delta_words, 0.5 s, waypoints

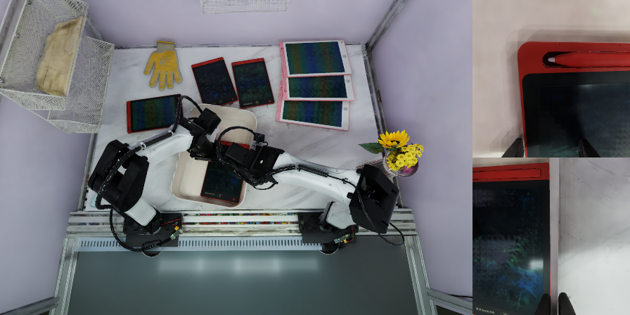R 32 829 215, -12 97 22, 97 16 -17, 5. L -96 890 281, 22 97 -4, 96 -23 -16, 42. Camera 911, -1 95 30, 100 1 0

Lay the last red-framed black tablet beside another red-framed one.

R right 7 down 14 away 6 cw 3 tipright 1 close 4 L right 20 up 30 near 10 tipnear 4 ccw 1 tipright 16 close 1
